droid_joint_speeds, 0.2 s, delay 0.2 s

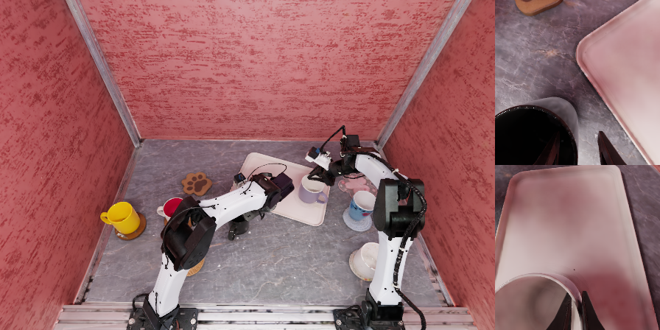R joints 0 126 100 -46 -43 -60, 481 -193 87, 23 67 -71, 92 -38 -6, 12. L joints -47 119 97 -63 -29 -82, 340 56 88, 40 29 -87, 58 -82 0, 39. Camera -119 62 883, 63 0 -77, 0 -100 1

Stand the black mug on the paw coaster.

[0.00, 0.02, -0.05, 0.02, 0.01, 0.00, 1.00, 0.01, 0.01, -0.02, -0.01, -0.01, -0.01, 0.76]
